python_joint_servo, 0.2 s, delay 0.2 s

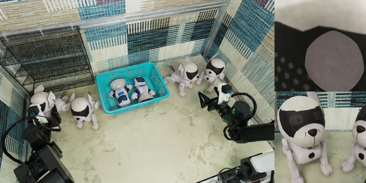R joints -2 84 13 67 -5 3, 373 -308 136, 100 4 -9, 3 -100 -6, 92. L joints 25 121 59 58 30 0, 529 458 129, 99 -8 -8, -8 -100 3, 71. Camera 35 182 823, 54 -19 -82, -32 -95 1
right.servo_j([-0.042, 1.475, 0.232, 1.173, -0.089, 0.048])
right.gripper.move(0.092)
left.servo_j([0.437, 2.113, 1.034, 1.013, 0.523, 0.003])
left.gripper.move(0.071)

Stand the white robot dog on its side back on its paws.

left.servo_j([0.443, 2.186, 1.001, 1.139, 0.523, -0.004])
left.gripper.move(0.032)
